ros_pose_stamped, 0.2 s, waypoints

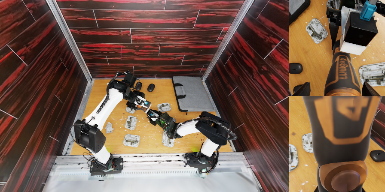R 306 11 102, 78 55 -28, 62 -66 43, 40. L 299 71 230, 9 -52 -85, -78 50 -38, 63. Camera -109 90 862, 60 -5 -80, -7 -100 1
right_pose: {position: {x: 0.3056, y: 0.0113, z: 0.1021}, orientation: {x: -0.687, y: -0.410, z: -0.598, w: 0.046}}
right_gripper: {position: 0.0398}
left_pose: {position: {x: 0.2994, y: 0.0714, z: 0.2305}, orientation: {x: 0.429, y: -0.862, z: 0.260, w: 0.079}}
left_gripper: {position: 0.0627}

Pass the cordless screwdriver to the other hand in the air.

right_pose: {position: {x: 0.3054, y: 0.0122, z: 0.1066}, orientation: {x: -0.686, y: -0.410, z: -0.598, w: 0.060}}
right_gripper: {position: 0.0003}
left_pose: {position: {x: 0.2914, y: 0.0933, z: 0.2564}, orientation: {x: 0.440, y: -0.855, z: 0.253, w: 0.110}}
left_gripper: {position: 0.0638}
